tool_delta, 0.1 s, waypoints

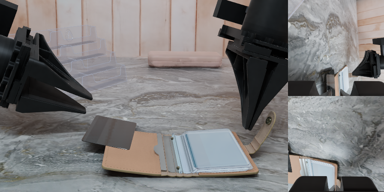R 119 148 403, -27 96 -5, 96 27 2, 1. L -77 142 442, 87 40 29, 43 -90 -7, 17. Camera 187, 0 29 96, 100 0 0

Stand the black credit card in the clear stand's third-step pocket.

R501499500500500500503 L495493501502500499501
